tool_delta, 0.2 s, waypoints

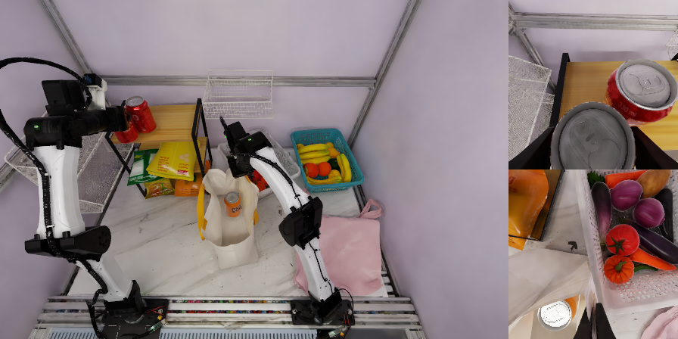R -40 674 535, -12 92 37, 93 -3 37, 3. L -417 444 563, -2 53 85, 100 0 3, 66. Camera 883, 0 78 63, 100 -1 0

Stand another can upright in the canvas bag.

R500500500500500500497 L502500494500501500494
